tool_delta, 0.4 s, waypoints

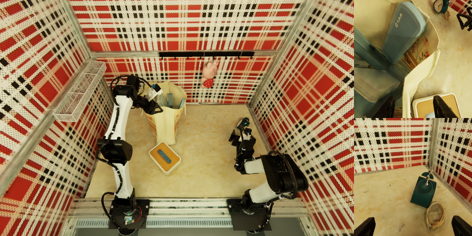R 401 758 496, 31 15 94, 95 -1 -31, 89. L -105 583 547, 68 69 25, 52 -22 -82, 43. Camera 886, 0 77 63, 100 1 0

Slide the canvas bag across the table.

L502489527505498499498
